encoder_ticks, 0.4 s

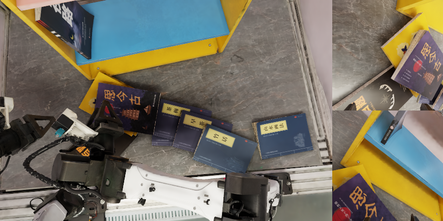R joints 76 123 100 -26 63 4, 268 157 194, 93 7 -35, 29 -73 62, 39. L joints 31 70 53 -61 36 3, 243 332 158, 43 -42 -80, 26 -79 56, 63. Camera 142 -7 756, 18 -1 -98, -9 -100 0
2917,3447,3187,1751,2764,2090,39,2400,2840,2653,1349,2455,2082,63

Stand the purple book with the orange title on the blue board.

2962,3454,3148,1532,2764,2156,46,2391,2876,2590,1408,2595,1985,66
